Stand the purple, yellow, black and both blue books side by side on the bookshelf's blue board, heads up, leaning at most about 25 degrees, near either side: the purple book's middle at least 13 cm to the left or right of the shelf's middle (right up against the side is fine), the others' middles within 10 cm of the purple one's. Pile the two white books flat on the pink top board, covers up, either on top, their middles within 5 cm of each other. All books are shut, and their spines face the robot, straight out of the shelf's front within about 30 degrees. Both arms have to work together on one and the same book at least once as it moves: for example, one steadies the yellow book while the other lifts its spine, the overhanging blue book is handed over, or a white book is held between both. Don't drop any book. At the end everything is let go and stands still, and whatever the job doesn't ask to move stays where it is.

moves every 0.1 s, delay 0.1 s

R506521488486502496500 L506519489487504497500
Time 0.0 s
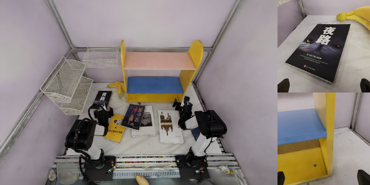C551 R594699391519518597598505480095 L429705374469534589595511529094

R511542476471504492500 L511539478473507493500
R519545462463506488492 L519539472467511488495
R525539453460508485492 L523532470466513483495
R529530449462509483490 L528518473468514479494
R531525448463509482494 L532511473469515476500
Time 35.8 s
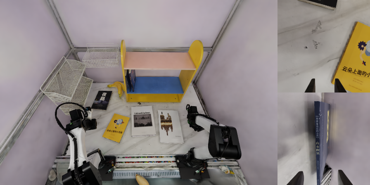C551 R633710334580560502560420506043 L422694335505587549599489510022

R500497494502502498500 L505493495500506500500
R499497495 L505493495500504499500
R499498496 L505493495
R499498497 L505493495
R499499498 L504494496
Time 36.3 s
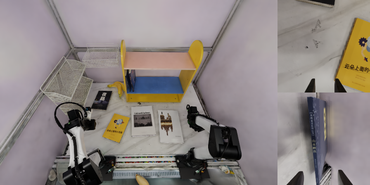C551 R633709333581558501558419502043 L422694334507587549599489504022

L502497497
L501499498
hold
hold
hold
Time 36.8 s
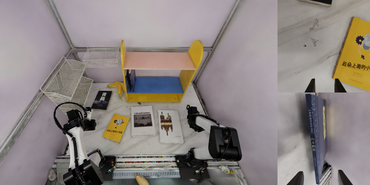C551 R633709333581558500558419502043 L423693333509587548599488503022

hold
R504500511505499499500
R508501521511498497500
R515505521510497495500
R519510517507497494500
R522512508502498495500
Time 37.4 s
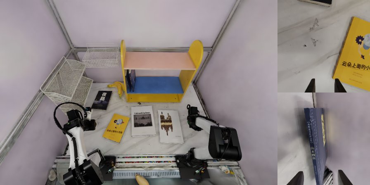C551 R635710336583556506556417497043 L423693333509587548599488503022

R522513504498498497500
R520510501496498499500
R518509499494498500500
R513506500495498501500
R510504501497498502500
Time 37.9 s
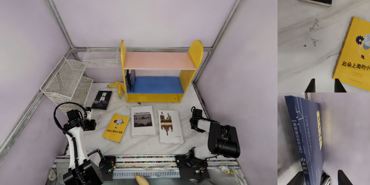C551 R642713334585553503553415500043 L423693333509587548599488503022

R507504503498498503491
R506506503499498504491
R505507503499498505487
R505508503499498505492
R505507504500498506489
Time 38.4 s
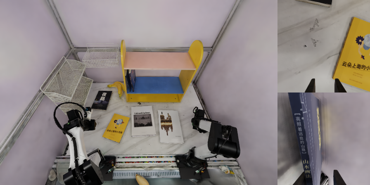C551 R644714333583555501555417503030 L423693333509587549599488503022

R505506504500499506493
R505504506501499505493
R505502507502499504500
R504501508502499503480
R504500508502499502482
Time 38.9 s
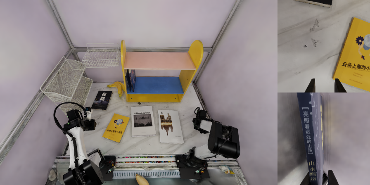C551 R645716332581559501559419504013 L423693333508587549599489503022

R503499509502499502494
R504498509502499501495
R505497509502499500495
R504497509502499500495
R496496494495500502495
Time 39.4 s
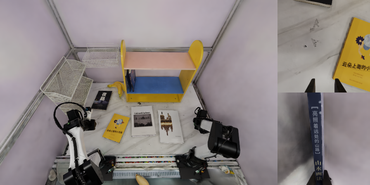C551 R645716332580560501560420505006 L423693333508587549599489503022

R487495480487501504495
R480484477487501504495
R475474475488502502495
R473465484494501500495
R476461492499501498495
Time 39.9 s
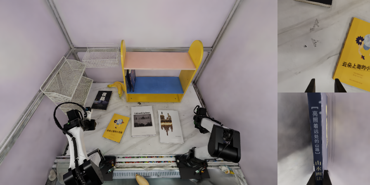C551 R641711331578563497563423510006 L423693333508587549599489503022

R483464501505502496495
R489468507509502495495
R495480503506503496495
R498488498503503496495
R500492494501502497495
